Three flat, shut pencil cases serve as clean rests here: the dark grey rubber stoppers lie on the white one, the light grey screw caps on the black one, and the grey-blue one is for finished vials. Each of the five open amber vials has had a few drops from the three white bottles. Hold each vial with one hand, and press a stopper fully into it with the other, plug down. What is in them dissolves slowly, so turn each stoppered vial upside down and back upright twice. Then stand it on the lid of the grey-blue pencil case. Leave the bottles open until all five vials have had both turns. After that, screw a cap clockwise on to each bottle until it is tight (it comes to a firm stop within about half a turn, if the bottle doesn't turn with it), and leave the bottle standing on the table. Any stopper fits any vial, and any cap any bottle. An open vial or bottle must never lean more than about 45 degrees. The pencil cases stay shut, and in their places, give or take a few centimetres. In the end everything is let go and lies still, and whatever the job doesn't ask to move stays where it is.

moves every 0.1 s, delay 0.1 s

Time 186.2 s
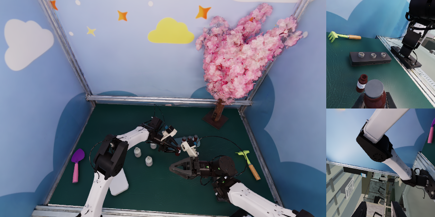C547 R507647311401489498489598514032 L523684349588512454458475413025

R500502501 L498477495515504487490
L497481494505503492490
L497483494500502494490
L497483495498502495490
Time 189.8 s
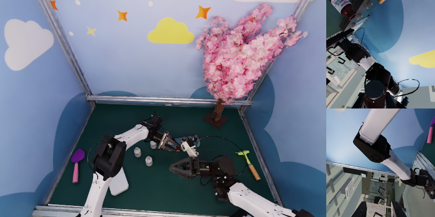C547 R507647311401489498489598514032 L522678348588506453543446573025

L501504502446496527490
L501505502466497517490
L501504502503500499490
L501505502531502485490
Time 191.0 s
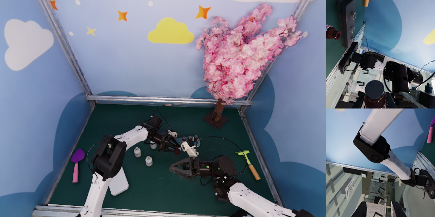C547 R507647311401489498489598513032 L522679347588506453519404523025

L501500503578506463490
L501500503578505463490
L501502503577505463490
L501503503577505463490
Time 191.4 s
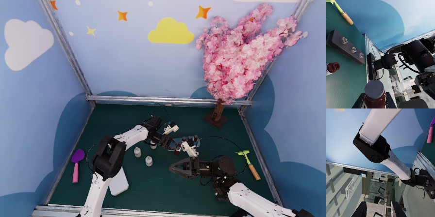C547 R507647311401489498489598513032 L522678347588506452482413455025

L501501502578506463490
L501499502579506463490
L506511503562504480490
L510524504544501498490
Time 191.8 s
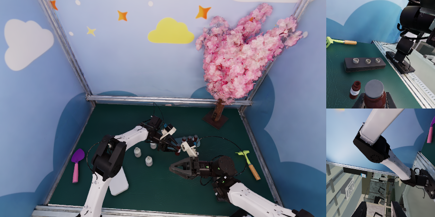C547 R507647311401489498489598513032 L522679347587507452456472415025

L513534508529495512490
L515539508522491518490
L515537513518486520490
L515533520516482519490
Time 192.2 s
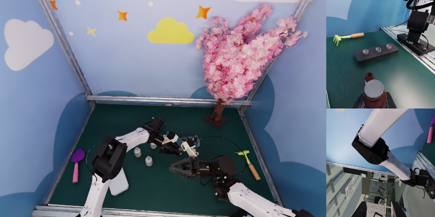C547 R507647311401489498489598513032 L525688347587526459459494409025

L513526528515478517490
L512521532515475515490
L511514535514473511490
L510508537514471509490
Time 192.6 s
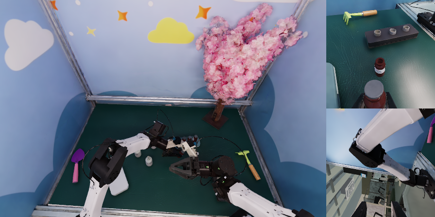C547 R507647311401489498489598513032 L528698350586547481479500402025

L508500538513470505490
L507494539513469502490
L504487538513469498490
L503482538513468496490
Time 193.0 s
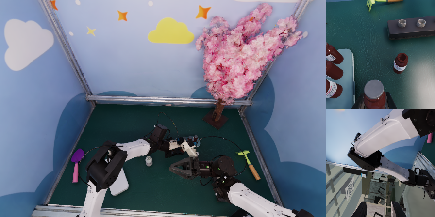C547 R507647311401489498489598513032 L529700356585553504500507400025

L500477536512468493490
L499472535512468490490
L496467533511469487490
L495464531511469485490
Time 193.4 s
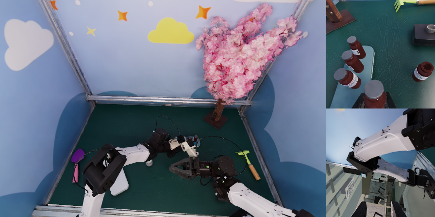C547 R507647311401489498489598513032 L529697362581549533530513406025

L492461529511470483490
L490458526511470481490
L487456522511471479490
L485454520510472478490
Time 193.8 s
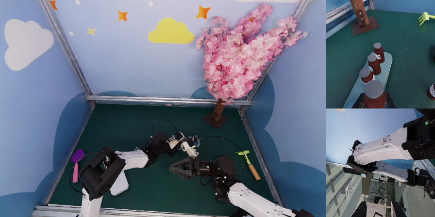C547 R507647311401489498489598513032 L526692366576539552551512415025

L483458517510474477490
L483461516510475477490
L487469514509481482490
L491474512507486487490
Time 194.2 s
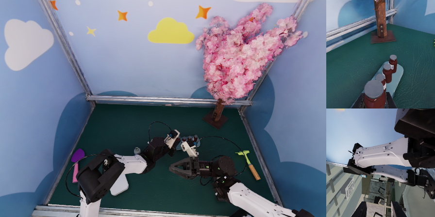C547 R507647311401489498489598513032 L523686368569526568569505428025

L495478510507491491490
L496483508506493494490
L497485506505495495490
L498487506505495496490
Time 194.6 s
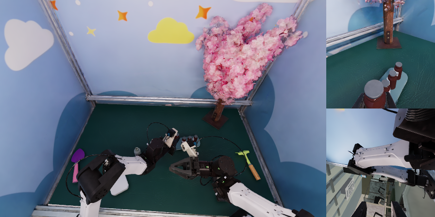C547 R507647311401489498489598513032 L521683369566520573574503433025

L499489505504496496490
L500492503503498497490
L500496502
hold
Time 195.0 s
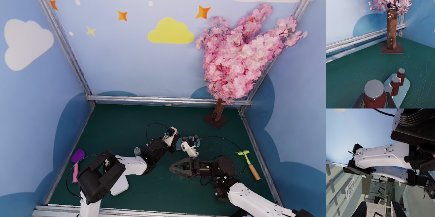C547 R507647311401489498489598513032 L521679370564515576576502435025

L500502501
L500504500
L500503501
L500504501
L500504500
L501503500
L501503500
L500503500
L499518501500498500490
L498533500500497498490
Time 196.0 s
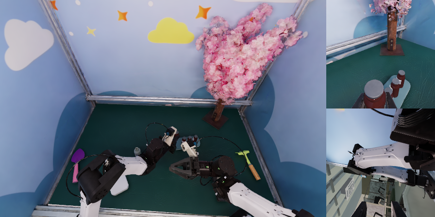C547 R507647311401489498489598513032 L521679371564514576576502435025

L497535500500497498490
L498542501
L502534503
L504530505502499498490
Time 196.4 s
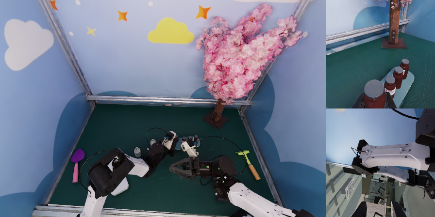C547 R507647311401489498489598513032 L520692371562515577578501437025

L503519504
L507509508503500497490
L509502511503500497490
L510504513503500497490
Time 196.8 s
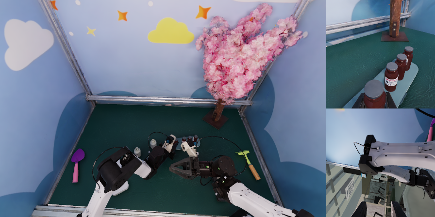C547 R507647311401489498489598513032 L521699372562516577578501437025

L508510510
L506512508
L505510506
L503509504
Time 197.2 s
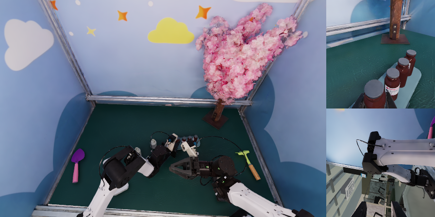C547 R507647311401489498489598513032 L524701375562514577578501437025

L502509502500500500490
L501511501499499501490
L501512501
L501509502
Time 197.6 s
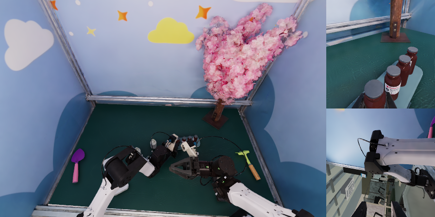C547 R507647311401489498489598513032 L525703376562514577578501437025

L500508502
L500505502
L500504501
L500504502
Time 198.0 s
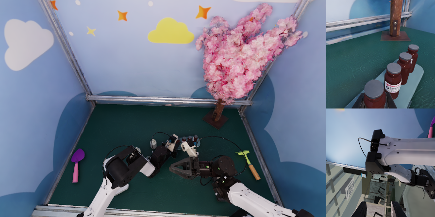C547 R507647311401489498489598513032 L525704376562515577578501437025

L500504502
L500503501
L499502501
hold
hold
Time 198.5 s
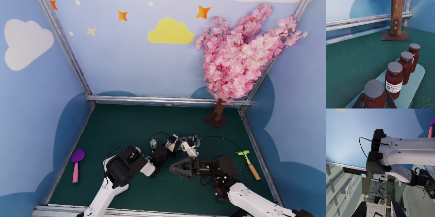C547 R507647311401489498489598513032 L525705376562515577578501437025

L500501500499500500515
L500501500499500500515
L500501500499501500514
hold
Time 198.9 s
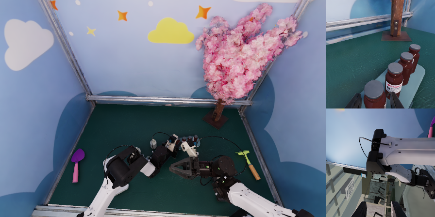C547 R507647311401489498489598513032 L525705376562514577578500438038

L500502499
L501502498
L499488496
L497474494
L496453494
L496433495
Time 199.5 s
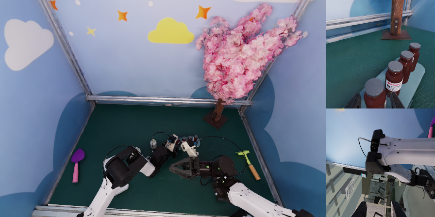C547 R507647311401489498489598513032 L524704376562516577578500438039

L494428499501499502500
L491440501499499506500
L482473509495498515500
L473495517493497522500
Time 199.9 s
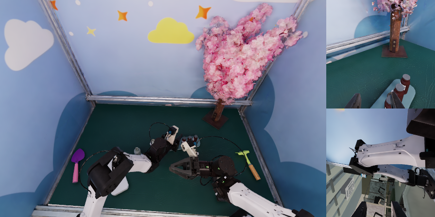C547 R507647311401489498489598513032 L524680376561514578578501438039

L463511521491496527500
L458516519490497529500
L457512514490500530500
L456507510491501529500
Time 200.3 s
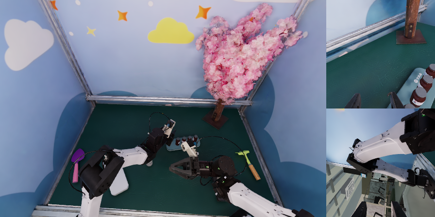C547 R507647311401489498489598513032 L513685384551532579580514442039

L469500503493503521500
L469500499493504521500
L466500497491504522500
L471496497493504518500
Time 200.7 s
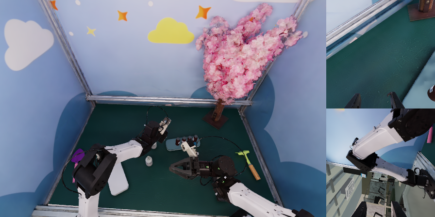C547 R507647311401489498489598513032 L502689388542549576576527441039

L464492496492504518500
L460492492491505518500
L466491491492505516500
L463490488490505516500
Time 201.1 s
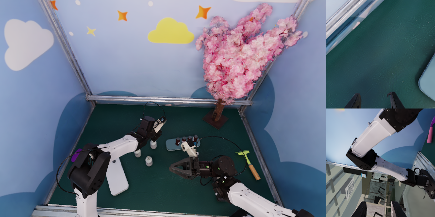C547 R507647311401489498489598513032 L491690390533562571570535438039

L462491485489506517500
L465491484489506515500
L461489480488506515500
L460488476487507515500
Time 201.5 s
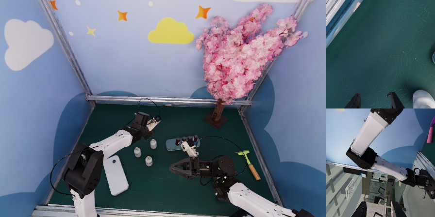C547 R507647311401489498489598513032 L480691389523573564563539433039

L464487475487507513500
L463485472487508513500
L462485468485509512500
L463486466485509512500
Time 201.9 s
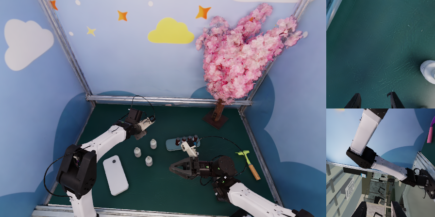C547 R507647311401489498489598513032 L468689385515583554555539426039

L463484463484509511500
L464483459483509510500
L465482456483510509500
L466480453482510508500
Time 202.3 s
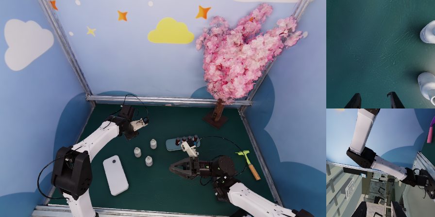C547 R507647311401489498489598513032 L455687378507591540546533418039

L467479450482510507500
L469478449481510506500
L478482457485508504500
L480481455485508502500
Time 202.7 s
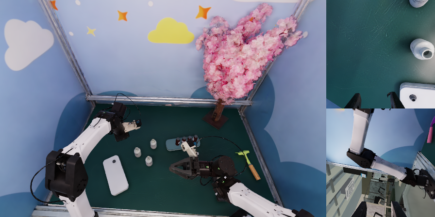C547 R507647311401489498489598513032 L445683370502596528540525412039

L481480451484509502500
L477476447482509502500
L482478455486508501500
L483483451485508500500
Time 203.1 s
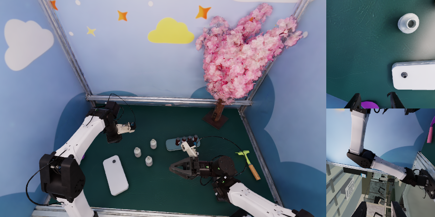C547 R507647311401489498489598513032 L438679362499599517535516408039

L483488446483508499500
L487490451485507499500
L492507459487506498500
L498524466489505498500
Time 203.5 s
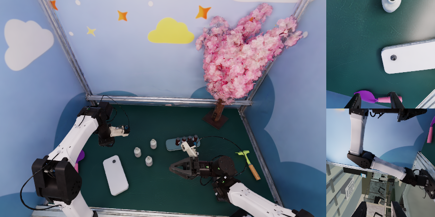C547 R507647311401489498489598513032 L432677354498600507531508405039

L499532471491504498500
L500535482495503498500
L501532490499503498500
L501530493501502498500
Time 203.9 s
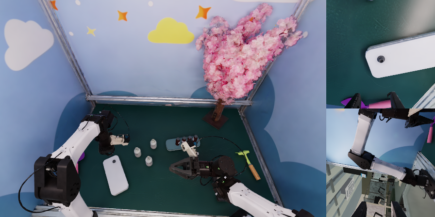C547 R507647311401489498489598513032 L431689347497600498528499404039

L501524494501502498500
L501520495501502498500
L501516495500502498500
L501515493499502498500
